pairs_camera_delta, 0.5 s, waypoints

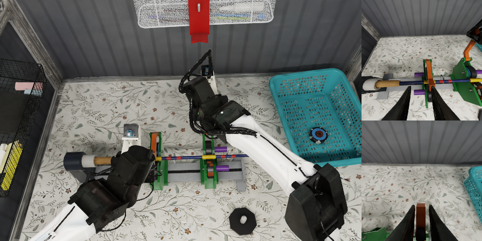R 80 -56 872, 4 -29 96, 100 -5 -6, 26. L -109 88 778, 5 -36 93, 100 2 -4, 35. Camera 924, -7 -53 -85

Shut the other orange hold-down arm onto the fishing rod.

R: position x=+0 y=+0 z=+0 rotation rx=+0.0 ry=+0.0 rz=-0.1 grip=-11 | L: grip=+1
